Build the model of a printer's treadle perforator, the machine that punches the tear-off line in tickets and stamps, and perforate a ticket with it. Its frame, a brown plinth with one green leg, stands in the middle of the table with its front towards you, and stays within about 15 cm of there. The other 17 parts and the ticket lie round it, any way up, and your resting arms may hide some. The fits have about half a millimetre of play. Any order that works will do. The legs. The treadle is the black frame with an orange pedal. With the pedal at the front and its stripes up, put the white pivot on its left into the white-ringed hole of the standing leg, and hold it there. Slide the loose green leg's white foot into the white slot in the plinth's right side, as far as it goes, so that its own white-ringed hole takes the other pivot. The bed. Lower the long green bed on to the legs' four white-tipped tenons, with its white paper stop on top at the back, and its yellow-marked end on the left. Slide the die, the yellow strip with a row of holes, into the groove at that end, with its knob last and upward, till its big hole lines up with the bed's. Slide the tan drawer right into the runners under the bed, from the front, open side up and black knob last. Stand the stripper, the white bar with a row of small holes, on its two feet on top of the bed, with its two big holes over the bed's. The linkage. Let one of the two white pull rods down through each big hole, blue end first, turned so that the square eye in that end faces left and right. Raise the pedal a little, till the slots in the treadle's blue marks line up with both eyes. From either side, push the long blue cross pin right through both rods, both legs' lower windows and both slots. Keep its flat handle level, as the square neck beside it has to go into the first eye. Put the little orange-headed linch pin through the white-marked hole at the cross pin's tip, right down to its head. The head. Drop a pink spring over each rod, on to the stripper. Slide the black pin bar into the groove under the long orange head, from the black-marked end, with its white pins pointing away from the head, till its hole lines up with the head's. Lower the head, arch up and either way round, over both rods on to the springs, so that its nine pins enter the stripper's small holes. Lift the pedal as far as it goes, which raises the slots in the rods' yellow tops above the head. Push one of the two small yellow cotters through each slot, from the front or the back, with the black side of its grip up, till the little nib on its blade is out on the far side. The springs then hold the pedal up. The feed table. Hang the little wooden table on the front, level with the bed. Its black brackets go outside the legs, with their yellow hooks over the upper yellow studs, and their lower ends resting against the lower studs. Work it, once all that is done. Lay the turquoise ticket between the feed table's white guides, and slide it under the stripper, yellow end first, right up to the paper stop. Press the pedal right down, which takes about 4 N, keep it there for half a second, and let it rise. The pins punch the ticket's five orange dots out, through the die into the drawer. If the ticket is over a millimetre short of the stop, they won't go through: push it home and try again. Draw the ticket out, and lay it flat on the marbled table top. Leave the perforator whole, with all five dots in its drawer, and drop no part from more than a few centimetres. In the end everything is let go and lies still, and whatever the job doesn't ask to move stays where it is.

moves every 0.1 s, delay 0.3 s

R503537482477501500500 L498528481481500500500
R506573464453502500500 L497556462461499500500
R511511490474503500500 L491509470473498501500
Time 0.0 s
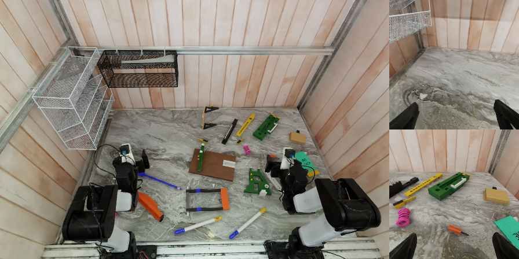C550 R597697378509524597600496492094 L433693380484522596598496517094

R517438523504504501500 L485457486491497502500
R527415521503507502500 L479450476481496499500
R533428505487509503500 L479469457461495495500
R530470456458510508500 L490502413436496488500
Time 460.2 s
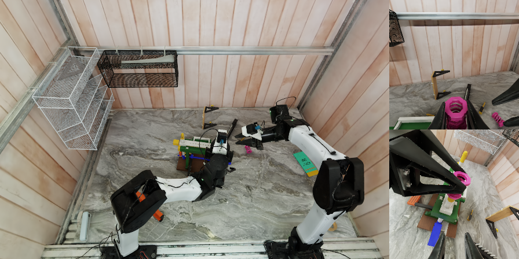C550 R544669379411543511496468595024 L529662380516500599599500484024

hold
hold
hold
hold
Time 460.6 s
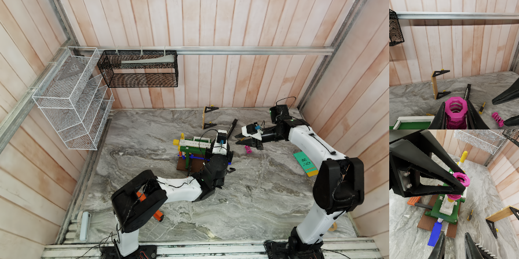C550 R544669379411543511496468595024 L529662380516500599599500484024

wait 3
L499501502500499499490
L498502503501499497490
L498507502
L499512501
L499515501
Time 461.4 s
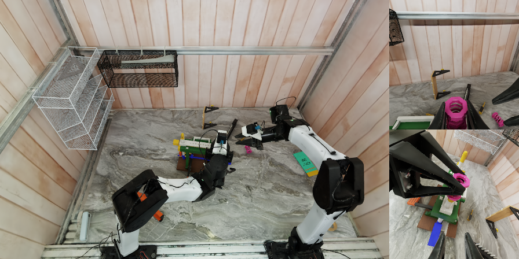C550 R544669379411543511496468595024 L529663380516500599599500484024

L500514501
L499510501500500499490
L499504501
L499503501
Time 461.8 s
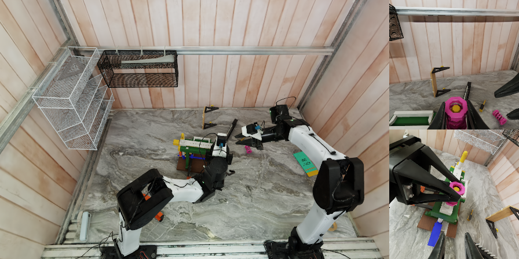C550 R544669379411543511496468595024 L529668380516500599599499484024

L499504501500500500490
L499508501
L500509501
L500508501499500501490
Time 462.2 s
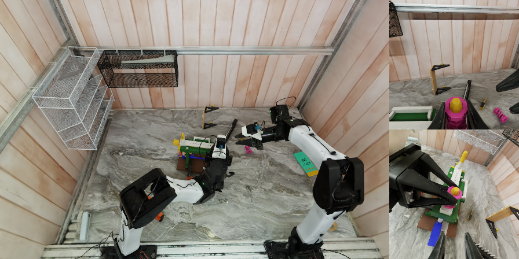C550 R544669379411543511496468595024 L529670380515500599599499485024

L499504501
hold
hold
hold
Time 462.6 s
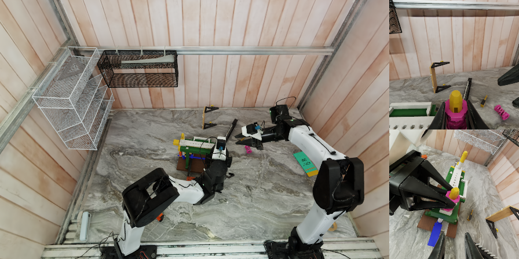C550 R544669379411543511496468595024 L529673380515500599599500485024

hold
R510518510486515491500 L499500501500500500514
R520535519472530481500 L500500500500500500514
R525543521465539477505 L500500501500500500513
R527543518464542477505
R529537514466543478506 L499500491
R532532512469544479500 L499500481
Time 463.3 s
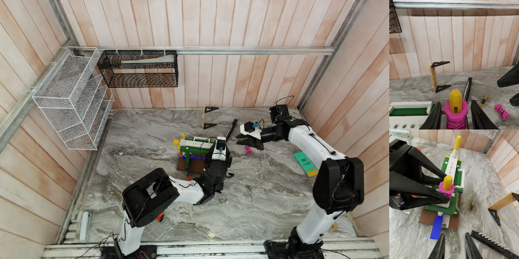C550 R547674382417553517507480598025 L529673380515501599599500485037

R535528510472546480505 L498499473
R537527507475547480500 L498492470
R540525506478549480506 L498483478502500496500
R541522506481550480500 L497478489503499494500
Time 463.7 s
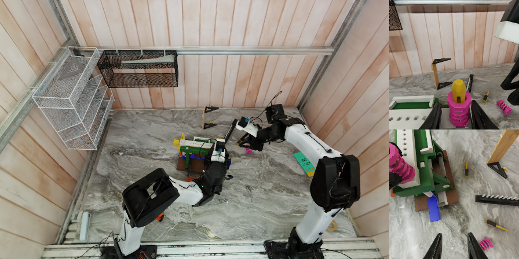C550 R553684386440576525543504590032 L528677378515503599599503485037

R537521505485546483506 L496479496503499495500
R533521504488542485500 L497484497502499496500
R522524504491530488506 L498486497502499496500
R513527505494519491505 L498485497502499496500
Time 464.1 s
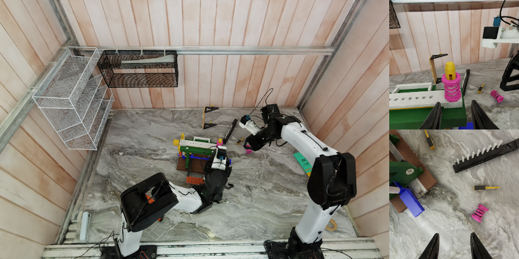C550 R563691388467590528578509562039 L528677372517504598598504483037

R510528507496514492505 L498487497502499497500
R510527509498513492500 L498491499
R509518508500510494500 L499497499
R507509507502507496500
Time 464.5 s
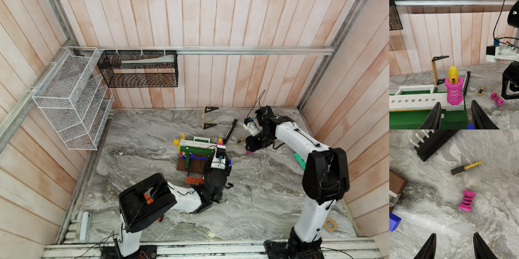C550 R568699389485596524592504539047 L528675372516502599599502484037

R505501504503504498500 L501502499
R504500503502503499500 L501502499
R504501501 L502502499
R504501500 L501502499
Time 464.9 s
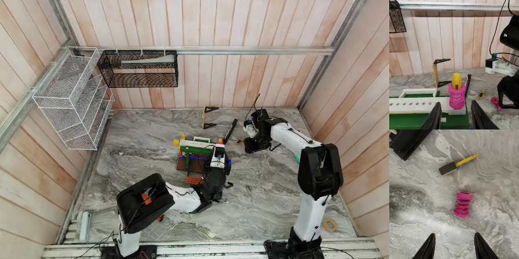C550 R569705391491597523595501532048 L527673372515501599599500485037

R503501499 L501501500
R503501499
R502500499
R502498500
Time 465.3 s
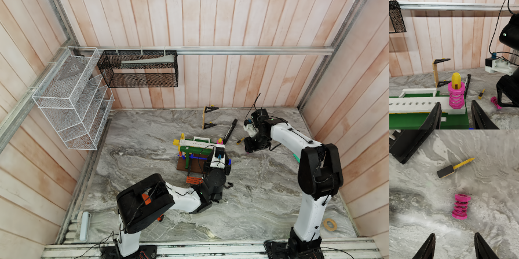C550 R569705392492597524595500530048 L527673372515501599599500485038

R501498500
R501498500
R500498500
R500498500
R500498500
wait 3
R501505506503507500500
R502511512504513501500
R502513514505515501500
R501515514504511500500
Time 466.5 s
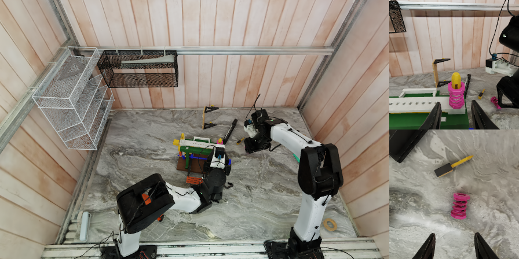C550 R570706391493597524596500529048 L527673372515501599599500485038

R500519511502507500500
R499522507500504499500
R499522504498502499500
R499521501497501499500
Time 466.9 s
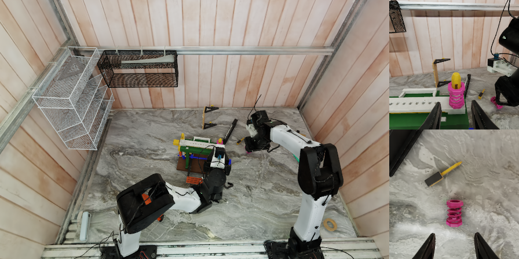C550 R571707394495595530598500518048 L527673372515501599599500485038

R499520500497501499500
R499521499496501499500
R500522498496501499500
R500522498495500499500
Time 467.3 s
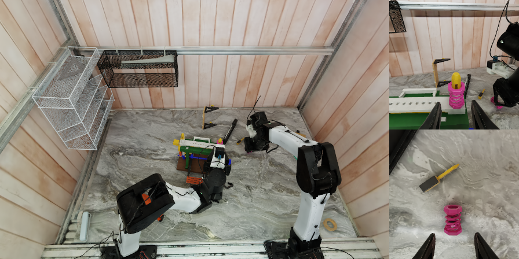C550 R571710395496595530599499516048 L527673372515501599599500485038

R500519498496500499500
R499516499497500499500
R499514499
R499513499
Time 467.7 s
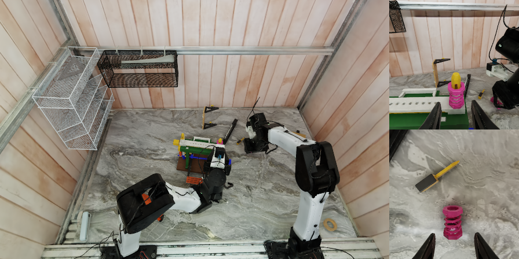C550 R571712395496596529599499515048 L527673372515501599599500485038

R499513499
R499513499
R499511499
R499507499
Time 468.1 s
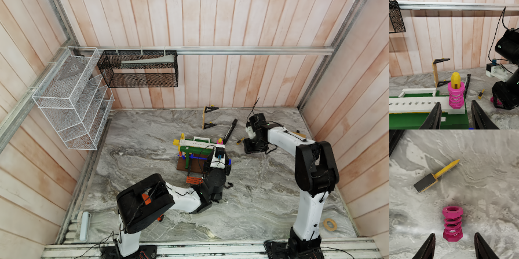C550 R571713395496596528599499515048 L527673372516501599599500484038

R499503500
hold
R500500500500500500478
R500500500500500500478
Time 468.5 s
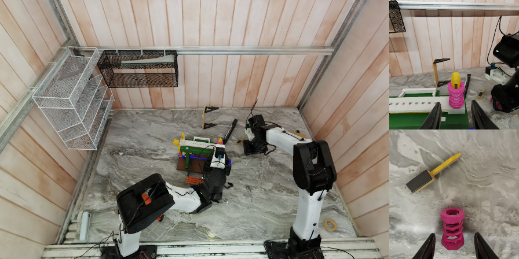C550 R571716395497596526599499515048 L527673372516501599599500484038

R500500500500500500488
hold
hold
hold
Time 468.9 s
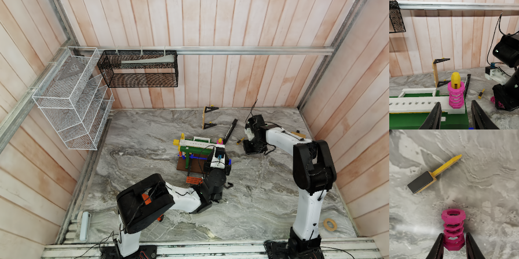C550 R571716395497596527599499515027 L527673372516501599599500484038

R500500500500500500473
R500500500500500500473
R500500500500500500476
R500500500500500500476
R500500500500500500476
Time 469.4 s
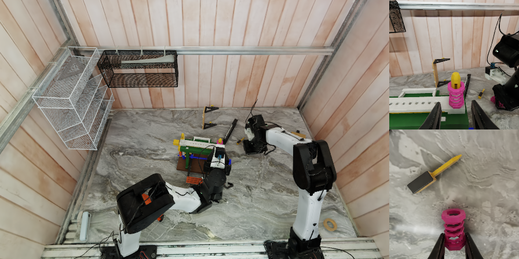C550 R571716395497596527599499515024 L527673372516501599599500484038

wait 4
R500491500
R500482500
R500474499
R500466500
R500469501
R500474501
R500478500
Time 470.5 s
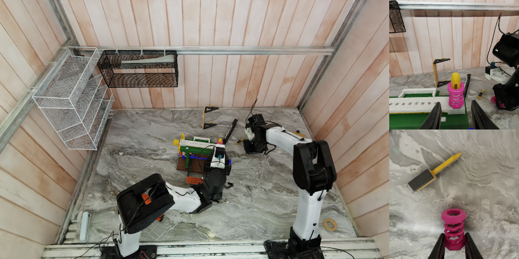C550 R571715394497597525599499515024 L527673372516501599599500484038

R500478501
R499478503503500501490
R499478503504500501490
R499479504504500501490
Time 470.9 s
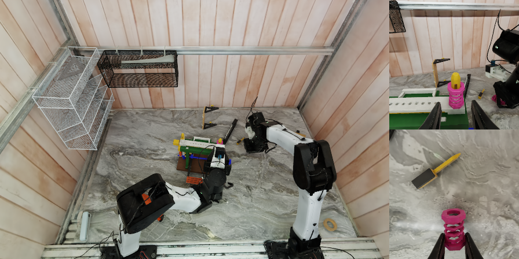C550 R571713394498597523599499515024 L527673372516501599599500484038

R499486503503500501490
R500494502
hold
R500504498
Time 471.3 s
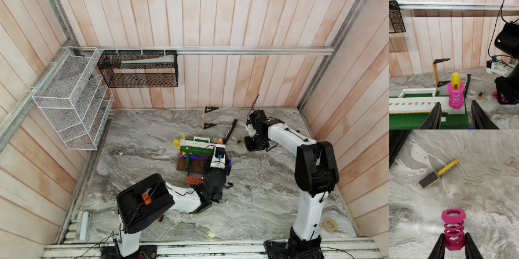C550 R571708395497597526599499515024 L527673372516501599599500484038

R500503499
R500503499
R500503500
R500503499
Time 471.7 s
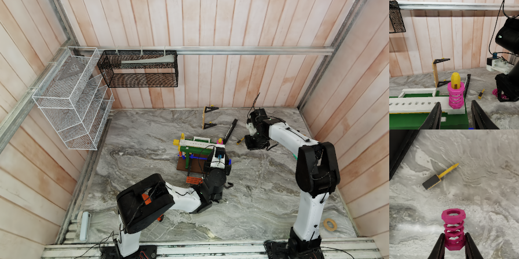C550 R571707395497596527599499515024 L527673372516501599599500484038

R500503499
R500503500
R500503500
R500503500
R500503499 L493508500498498505500
R500503500 L485516500497496511500
R500503500 L480523499496494516500
R500503500 L474528498495493519500
R500503499 L470529497494492521500
R500503500 L468528497494491521500
R500503500 L468525497494491520500
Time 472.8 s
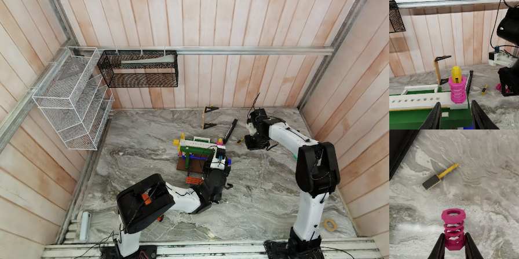C550 R571707395497596527599499515024 L526676371515504599599508485038

R500503500 L467521496495491520500
R500502500 L466518496495492519500
R500503500 L465516495496492519500
R500502500 L465513495496492518500
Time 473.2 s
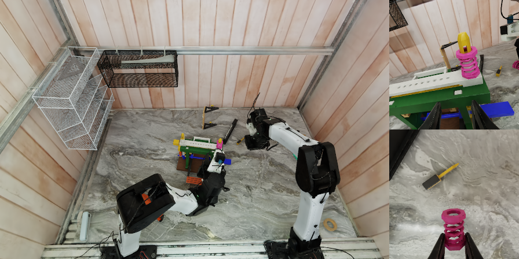C550 R571707395497596527599499515024 L520685371508512599596527489038

L466510494497492517500
L466508494497492517500
L465508494496492517500
L465508494496492517500
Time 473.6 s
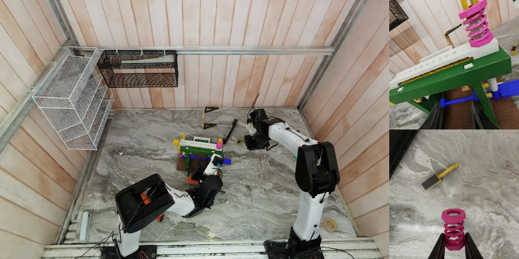C550 R571707395497596526599499515024 L513692370501518598589544491038

L465508493496492517500
L465508492496493518500
L464508491496493519500
L463507491496493519500
